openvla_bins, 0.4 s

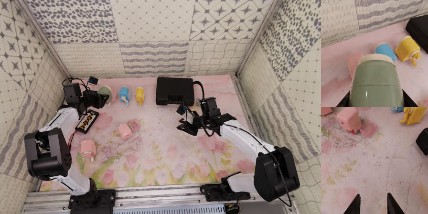R 97 87 850, -70 16 69, 37 -75 55, 35. L -307 -62 923, 36 -33 87, 91 32 -25, 57. Camera 906, 0 -55 -84

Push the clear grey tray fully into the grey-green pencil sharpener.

139 132 127 126 153 156 109 94 113 143 130 108 98 104
